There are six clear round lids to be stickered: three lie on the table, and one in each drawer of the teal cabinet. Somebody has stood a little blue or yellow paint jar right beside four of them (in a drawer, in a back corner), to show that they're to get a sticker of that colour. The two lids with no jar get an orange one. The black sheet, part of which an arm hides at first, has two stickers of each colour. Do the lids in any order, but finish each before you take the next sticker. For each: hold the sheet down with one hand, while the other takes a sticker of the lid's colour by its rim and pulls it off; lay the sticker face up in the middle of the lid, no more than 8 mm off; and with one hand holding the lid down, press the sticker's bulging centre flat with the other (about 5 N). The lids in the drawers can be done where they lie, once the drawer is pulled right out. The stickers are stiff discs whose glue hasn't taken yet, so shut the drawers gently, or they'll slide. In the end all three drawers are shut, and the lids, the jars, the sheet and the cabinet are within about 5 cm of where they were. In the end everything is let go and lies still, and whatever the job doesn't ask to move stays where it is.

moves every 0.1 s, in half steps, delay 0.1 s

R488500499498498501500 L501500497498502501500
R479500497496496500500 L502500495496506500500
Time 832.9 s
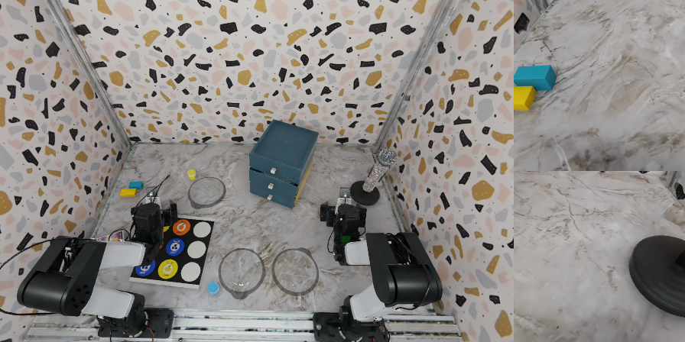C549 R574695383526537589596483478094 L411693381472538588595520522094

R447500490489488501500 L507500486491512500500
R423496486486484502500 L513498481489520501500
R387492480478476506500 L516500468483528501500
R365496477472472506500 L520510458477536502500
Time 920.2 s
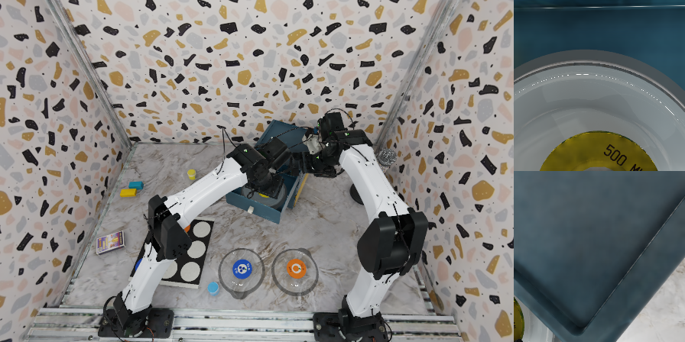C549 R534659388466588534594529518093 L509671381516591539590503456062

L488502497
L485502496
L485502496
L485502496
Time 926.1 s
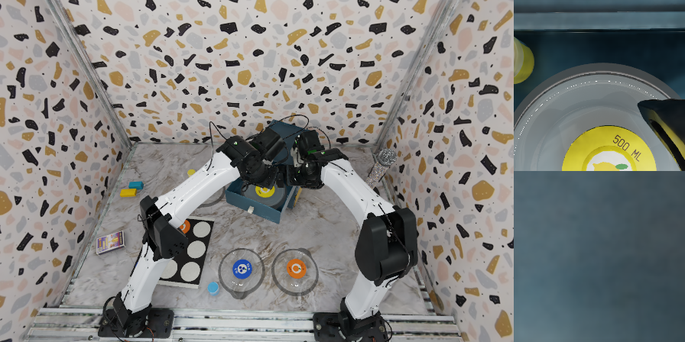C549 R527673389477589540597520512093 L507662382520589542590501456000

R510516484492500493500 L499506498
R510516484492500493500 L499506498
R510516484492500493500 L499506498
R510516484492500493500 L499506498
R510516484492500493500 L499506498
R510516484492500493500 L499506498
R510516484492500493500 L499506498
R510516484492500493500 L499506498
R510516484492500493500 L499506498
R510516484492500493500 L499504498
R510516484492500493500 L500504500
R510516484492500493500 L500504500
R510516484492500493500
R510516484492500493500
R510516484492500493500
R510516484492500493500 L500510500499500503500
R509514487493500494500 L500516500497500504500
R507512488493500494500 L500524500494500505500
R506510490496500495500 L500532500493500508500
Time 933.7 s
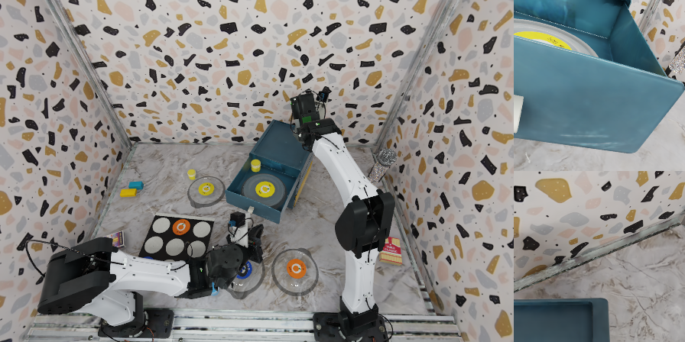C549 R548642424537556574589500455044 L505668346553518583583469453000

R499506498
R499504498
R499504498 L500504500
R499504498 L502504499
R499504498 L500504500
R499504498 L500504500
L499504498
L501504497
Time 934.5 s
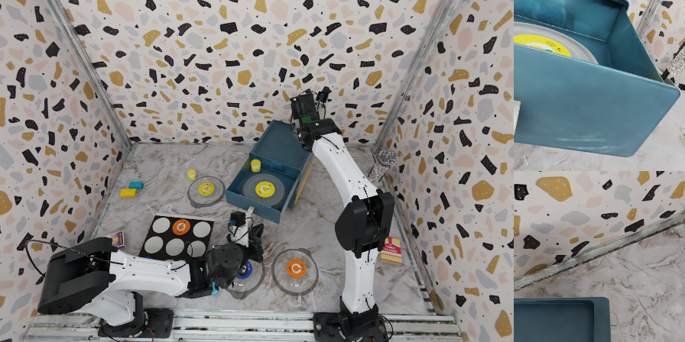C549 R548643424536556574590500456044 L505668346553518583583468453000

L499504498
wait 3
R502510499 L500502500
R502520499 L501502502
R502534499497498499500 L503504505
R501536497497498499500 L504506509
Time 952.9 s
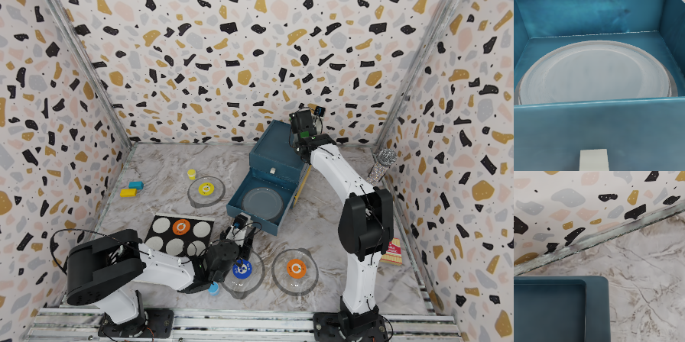C549 R549656424537556574589499455017 L495687355543529586588506453039

R499432498516502506524 L498478501506496490500
R488386508529500511500 L496476497506496490500
R474360497526496512500 L489478490503498492500
R462338489525494515500 L481476483501500493500
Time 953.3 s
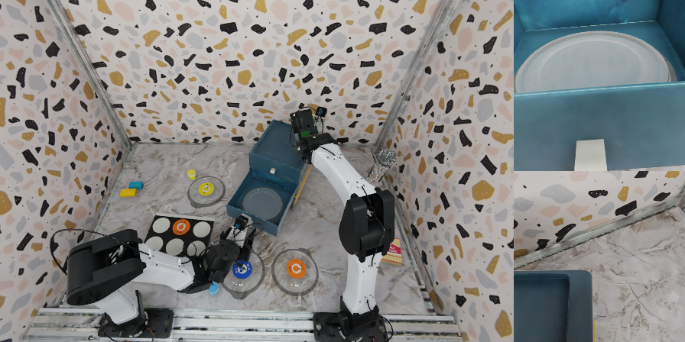C549 R549654422539558572589497454043 L494689354543531585588508453040

R440332471521490517500 L466476479497502495500
R425352453511488519500 L457480478494504496500
R399408430499486521500 L439490487488506499500
R381454417491484522500 L428500496484506503500
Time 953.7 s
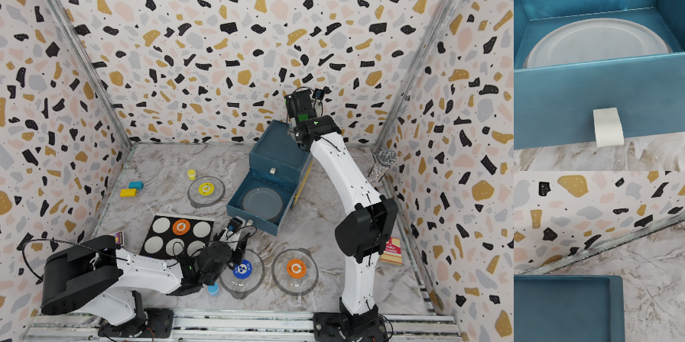C549 R540635416531558576591504460043 L489687350546535582586508449040

R367498406482484524500 L416506509481506507500
R361514406482484528500 L417510510480510509500
R359518412486486531500 L417516510481516511500
R358516414487488533500 L419520507480518514500
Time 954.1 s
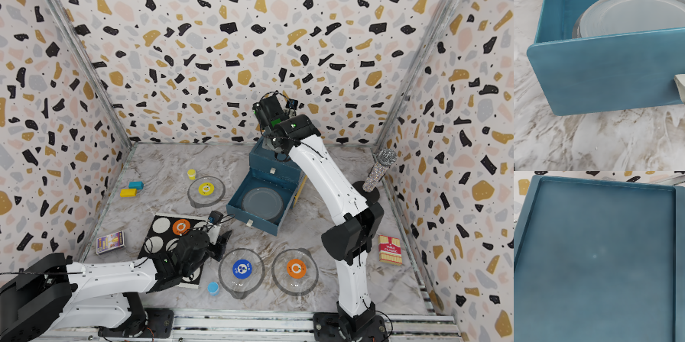C549 R514640397516573566596504472043 L471688354544547577586504448040

R353518419486488535460 L423522505481522516540
R348524421484486536460 L428520503481524516540
R349532423483486539479 L430516506483526515527
R347534424483486539500 L434508511484528514507
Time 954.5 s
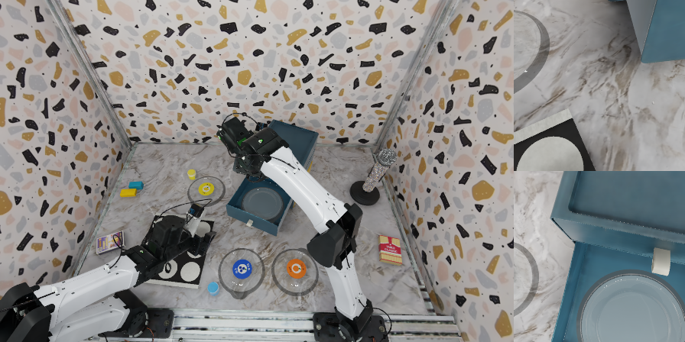C549 R492652381504585553598508480000 L454694355542562566584502445082

R346542426482486542500 L440496517488530512500
R344556427479484541500 L442490523493532512500
R343570430478482542500 L442494523491532513500
R340572436479482545500 L440498524492530515500
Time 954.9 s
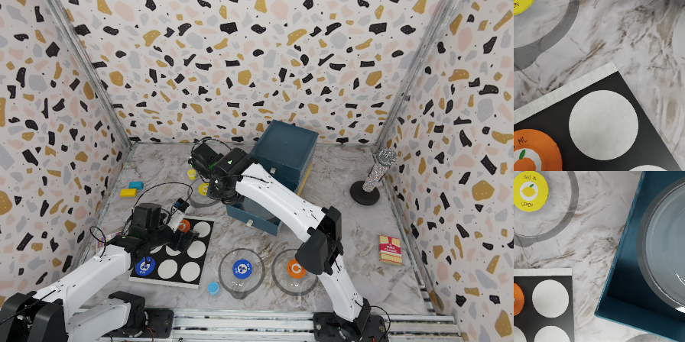C549 R475664366493592539598513487000 L442696357541572556581499441085

R346578444481482549500 L445498524493530514500
R348578450481482553500 L446502526494530516500
R366574464482484555500 L457504522497528517500
R377564478483486559500 L468506522498526519500
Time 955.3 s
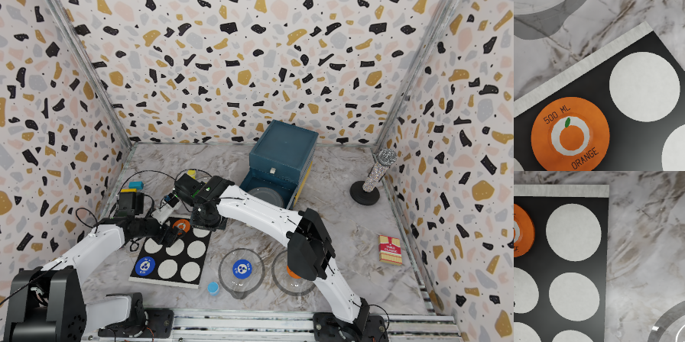C549 R458688350482597516598520492000 L430699360541581542574496433085

R396546491489490556500 L483506519500522518500
R408530501493492556500 L486506522501516515500
R416502515500494551500 L489504523504512514500
R423484521504494547500 L487502524507508514500
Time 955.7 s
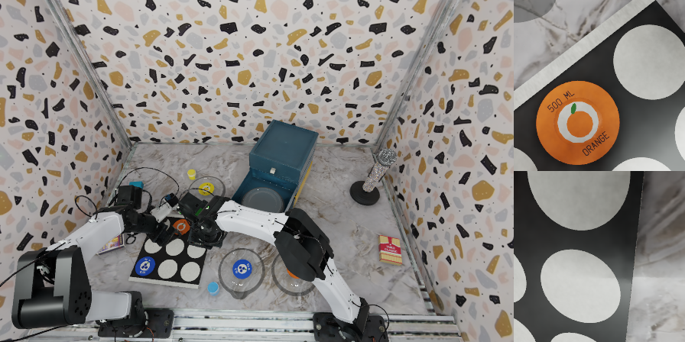C549 R454705343471596502595529492000 L429701359541585533568495427085

R430460529511496541500 L488498526510504513500
R440454533512498534500 L489494527511502510500
R448452535514500529500 L489494529511502510500
R453452536515500526500 L491492528511502508500
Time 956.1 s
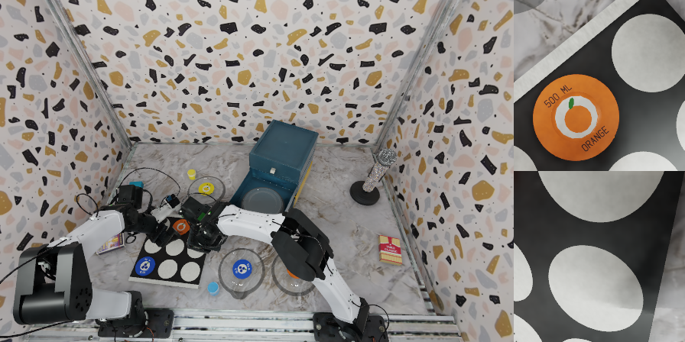C549 R451706343464593500593536493000 L429701359540586531567495426085

R454452535515502526500 L491492528512502507500
R456452534514502524500 L492494526512500507500
R462456531513500523500 L494496520509500505500
R468460526511500519500 L497496512506500504500
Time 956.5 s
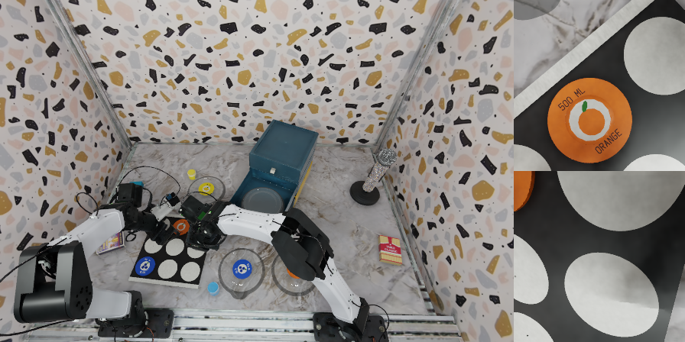C549 R449705344461592501592539493000 L427701361538586534567499426085

R474464519509500515500 L499498507
R479468512507500510500 L502498504
R486476504505498506500
R496484500
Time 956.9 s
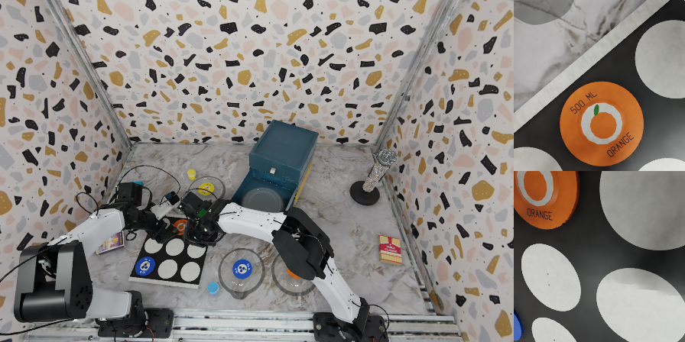C549 R445701347455589505589545494000 L427701363537586536567502426085

R501494497
R505496496
R505496496
R505498497
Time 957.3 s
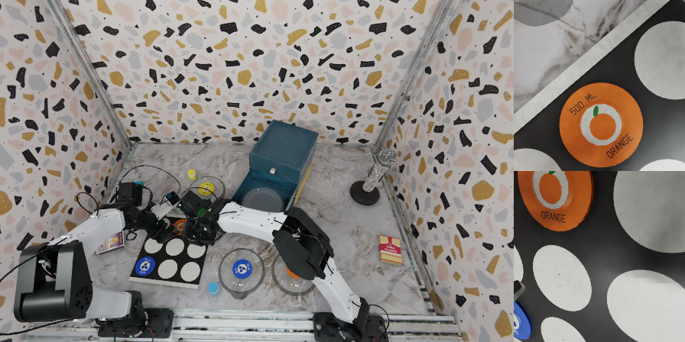C549 R445700348454589505588546494000 L427701363537586536567502426085

R505500497
R505506497
R505508496
R505510496
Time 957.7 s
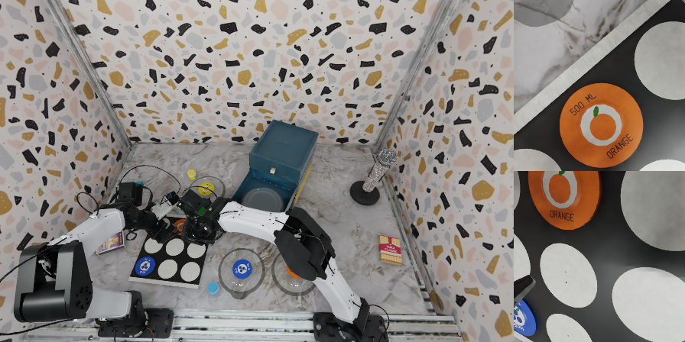C549 R444699348453588506588547495000 L427700363537586536567502426085

R505508497
R505508497
R504506498
R502504499
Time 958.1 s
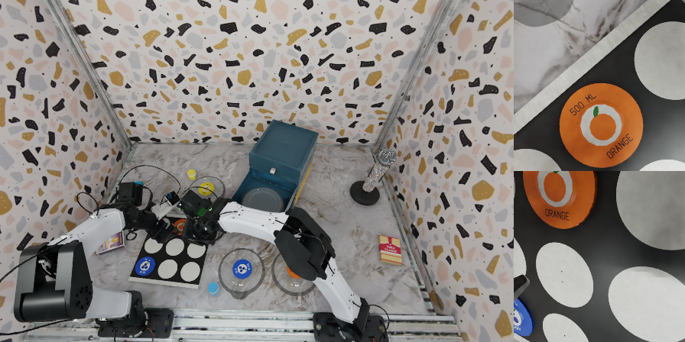C549 R445700348454589506588546495000 L427700363537586536567502426085

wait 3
R500510500 L504508503
R502520499497500499500 L507518506
R504534498 L515530513
R502542499496500497500 L518540520
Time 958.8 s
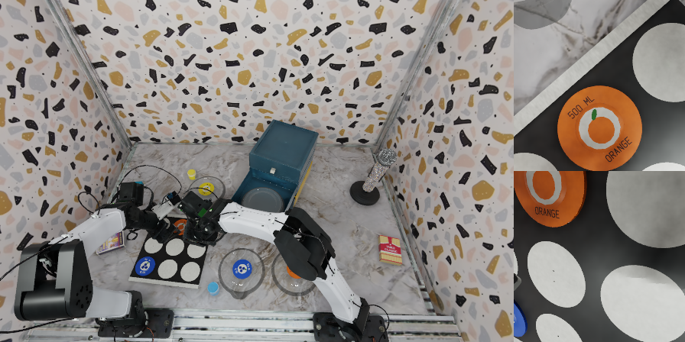C549 R446701347455589505589545494000 L428701363537586535566502425085

R499548498 L518544520
R497550499 L515548517
R498556501 L507544510
R498556501496500497500 L503540505
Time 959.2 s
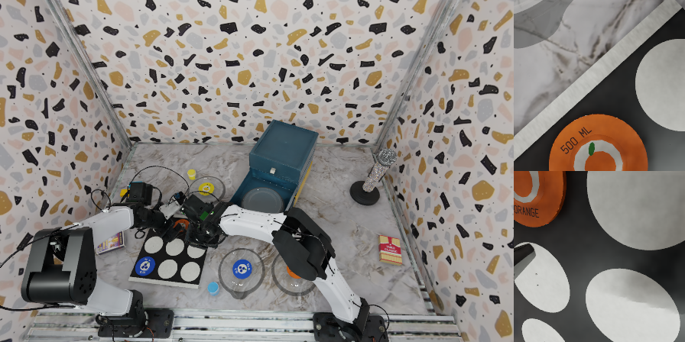C549 R447705346456590504589544494000 L432706366538586535565501424085

R493550503 L496534502
R495548503 L497532499
R496548502 L496528495
R498546501 L497526493
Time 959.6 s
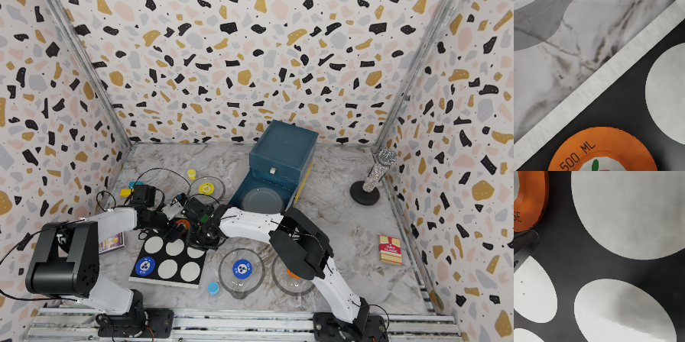C549 R447708346456590504589545494000 L432710368538585536566502425085

R500546500 L496524491
R504546498496500495500 L496526491
R507548497494502492500 L495524489
R512552497495502489500 L495522489
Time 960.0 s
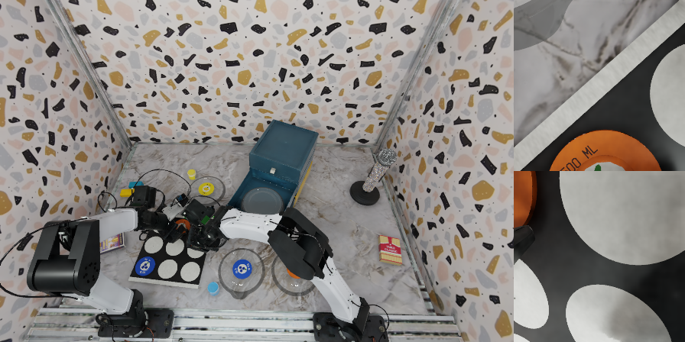C549 R447710346456590504589544494000 L432711368538585536566503425085

R510548498495502489500 L497518488
R510544498496502491500 L497518488
R507538497495500494500 L497518488
R507536497495500494500 L496518486496496500500
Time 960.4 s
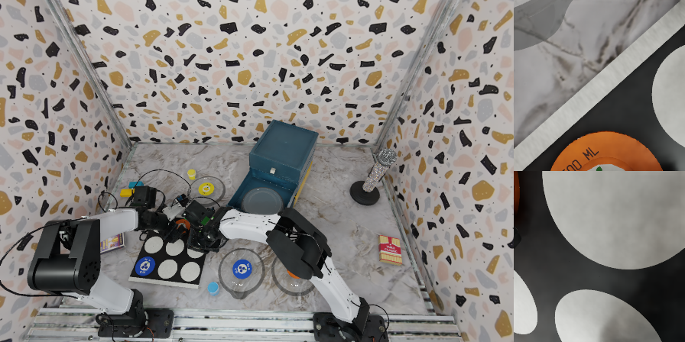C549 R447711346457590503590543494000 L432712368538585537566503425085

R507536497495502494500 L496514491
R507536497497502493500 L497508495
R505532497497502493500 L496506497
R504524498 L498506496
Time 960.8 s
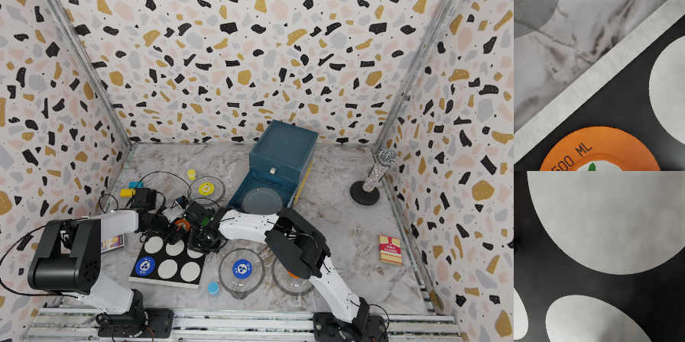C549 R448713346458591503590542494000 L432713367538585536567502426085

R504522498 L498506496
R504522498 L498506496498500501471
R504522498 L496506497498500501471
R504522498 L497504495496500502484
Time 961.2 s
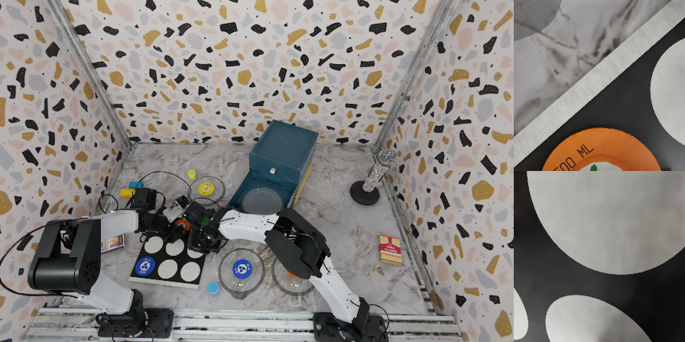C549 R448713346458591503590542494000 L432713367538585537567502426062

R504522498 L497502495496500502495
R504522498 L496502495496500502495
R504522498 L496502495496500502495
R504522498 L497502495496500502505
R504522498 L497502495
R504522498 L499488503502500499500
R504522498 L503474512507502497500
R504522498 L505462515511502495500
R504522498 L509448518513504494500
R504522498 L509440518513504494500
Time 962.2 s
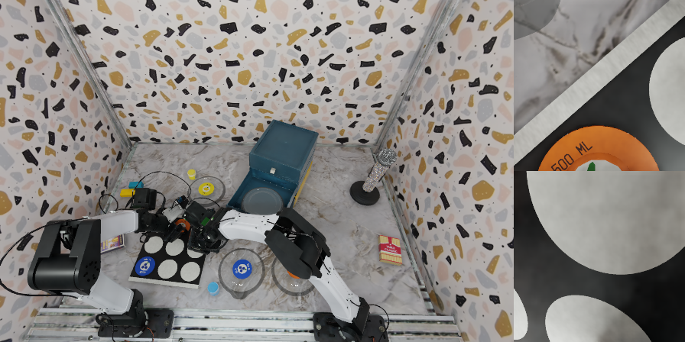C549 R448713346458591503590542494000 L432712367538585536567502426061

R504522498 L509432520515504495500
R504522498 L509438514511504495500
R504522498 L508444507508504494500
R491496504502500504500 L507452506506502495500
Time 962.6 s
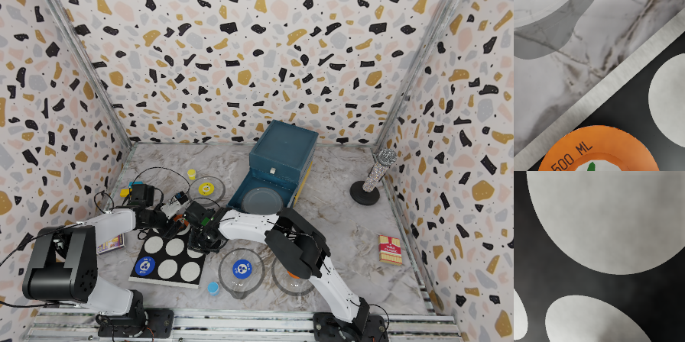C549 R448713346458591503590542494000 L432707369538584539567505426061

R477472513506500513500 L510454506506504495500
R470440516509500515500 L510448511506504493500
R462408518513500518500 L507442519506506493500
R466374518518500514500 L510420531504510489500
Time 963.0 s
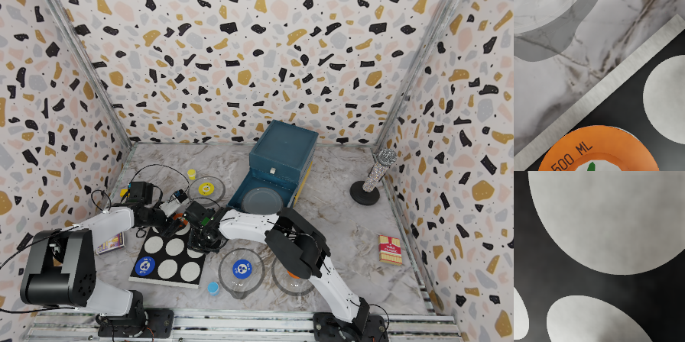C549 R447712346457590503590543494000 L432703369538584539567504426061

R475348516519500509500 L515404537503514488500
R504318514522502501500 L529388544499522487500
R531292510524504495500 L543388540494530487500
R572284512524508495540 L570396527489536492500
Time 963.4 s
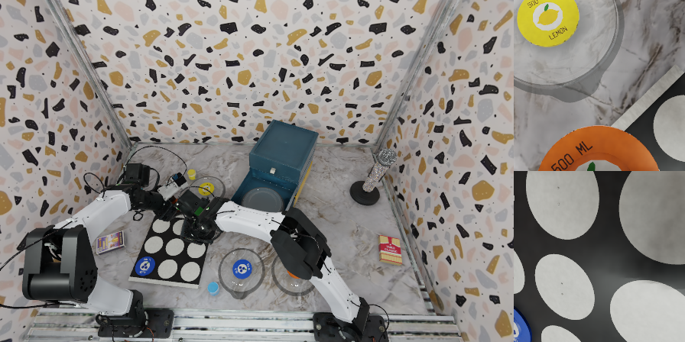C549 R444694350456589510590544496000 L434686379543582539563504422061

R604288520523514493540 L593404514489542494500
R640320525520518495540 L614416497488546497500
R659344538518522496540 L617424491489548501500
R677378547516526501540 L619434486488548503500
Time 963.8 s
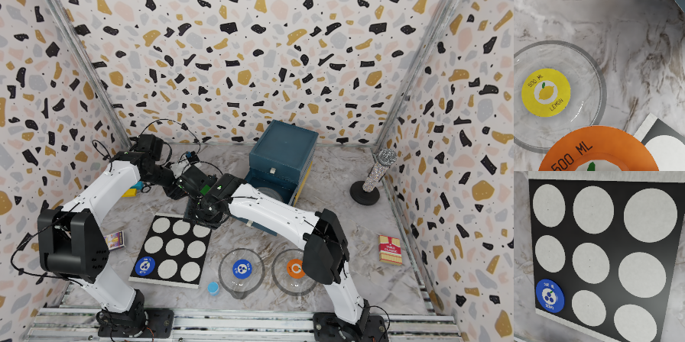C549 R459667354458588521590544493066 L450672385549582528545503411061

R683402547517526503528 L620440483489550505500
R685434546517524508512 L620454477490550507500
R681448546519522513500 L617468472491550509500
R675472548520518519500 L612488465491550509500
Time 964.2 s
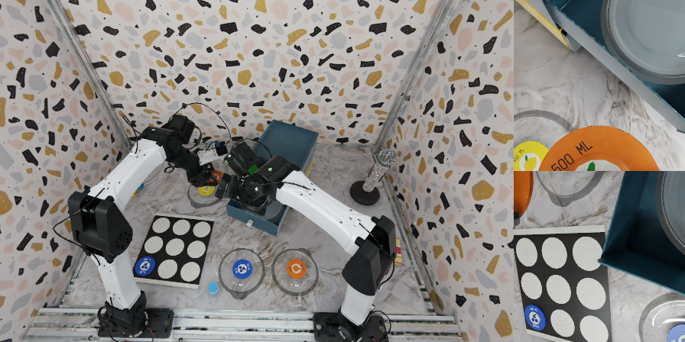C549 R487659361463588530588544481093 L469664386552584515524502403061

R663482551524516527500 L609500464492550511500
R645504554523510531500 L600516464495550509500
R628520557525506535500 L594524465496550506500
R593534556525500535500 L569534468496544502500
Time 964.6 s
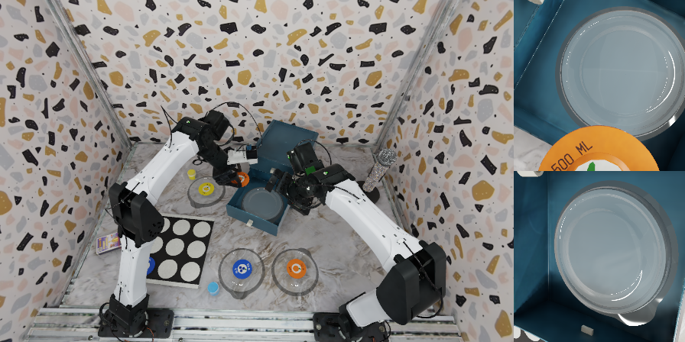C549 R523667370462584539579551466093 L491666383550587499496501400061

R565540553527494534500 L552538475499538498500
R532528549528490531500 L534536478499530494500
R512520545529488528500 L527528487499526489500
R499504540525490521500 L521522492499520487500
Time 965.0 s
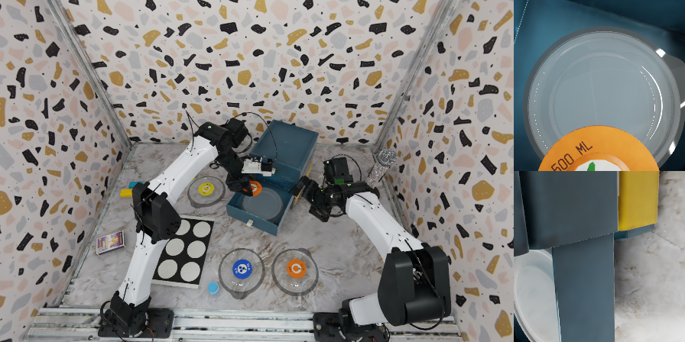C549 R535680375453578542570561463093 L497673380547588492482500402061

R493494532521490517500 L521512497500516487500
R489476527521492512500 L515508495499512489500
R490470520519494509500 L513502494499510489500
R491472513516494506500 L510498493498508492500
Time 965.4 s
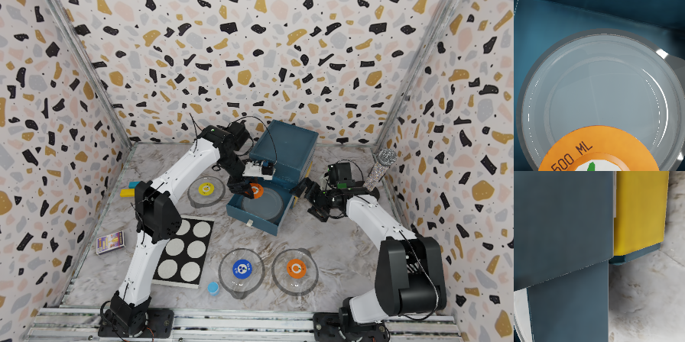C549 R535683378448574544567566467093 L498675380549587491478502403061

R494474510513496505500 L509494491498508492500
R494474507511496504500 L509490491498508492500
R494476507511496504500 L508490494498506492500
R496478506510496502500 L508492494497506493500
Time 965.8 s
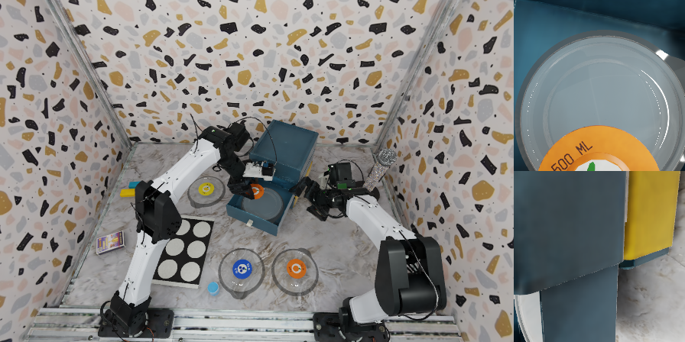C549 R535682378447572544567568469093 L499676380550586490476502403061

R498480505507498501500 L506494495498504496500
R499484503507500501500 L503496496
R499484503
R499488503
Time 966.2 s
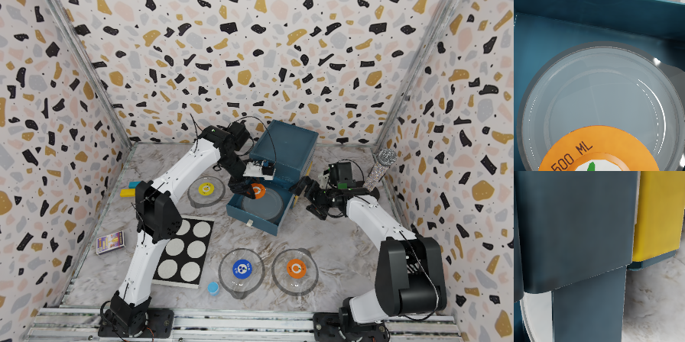C549 R534681379446571546567569472093 L500675379552585489474503403061

R500494500
hold
hold
hold
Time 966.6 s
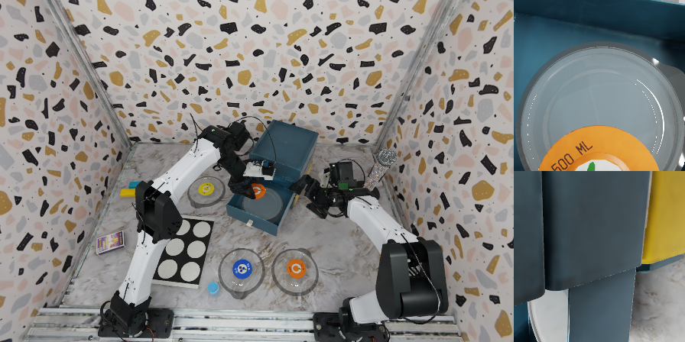C549 R534679379446570547567570473093 L500675379552585488474503403061

L504510500
L510520498
L517536494
L525548493
L530542493501498502500
L531532496504496500500
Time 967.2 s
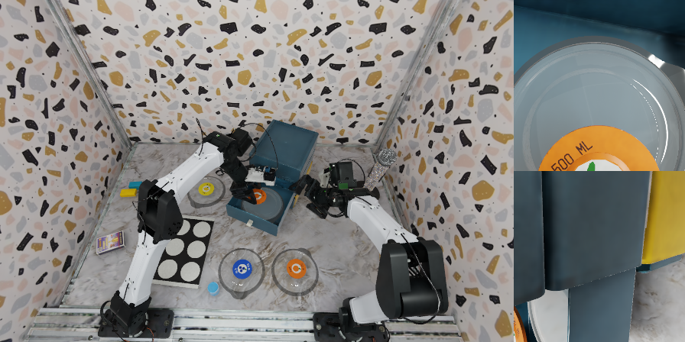C549 R534679379446570547567570473093 L501681378550585485473499404061

L521530501504494500500
L509532505503494501500
L502522508504494500500
L501512511506494499500
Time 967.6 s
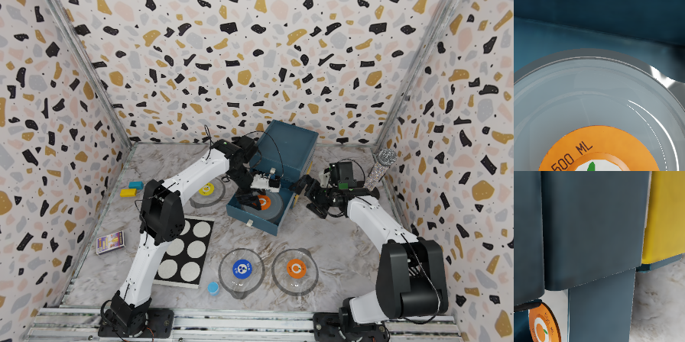C549 R534679379446570547566570473093 L505688376550585485473499404061

L500508509507494501500
L499502507507494501500
L498500505505494502500
L494500501504496503500
